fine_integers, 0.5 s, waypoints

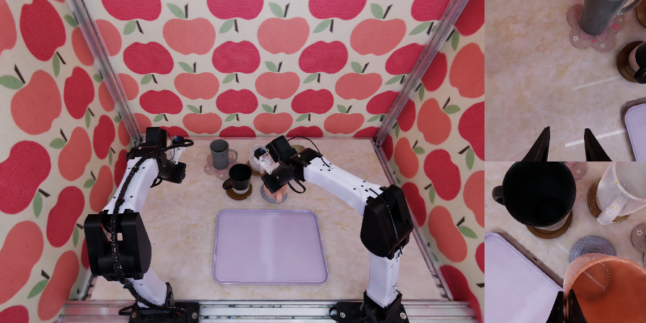R 391 -18 141, 34 28 -90, 64 -77 0, 6. L 403 300 178, 45 -13 -88, -27 -96 1, 35. Camera -128 77 882, 64 0 -77, 0 -100 0
39132,-1751,14054,-27424,-9889,-6369,570,40303,30048,17809,29524,-4022,7399,3459

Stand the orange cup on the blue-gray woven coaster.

42298,-1823,12547,-27311,-9650,-6828,0,40298,30052,17805,29515,-4023,7414,3432
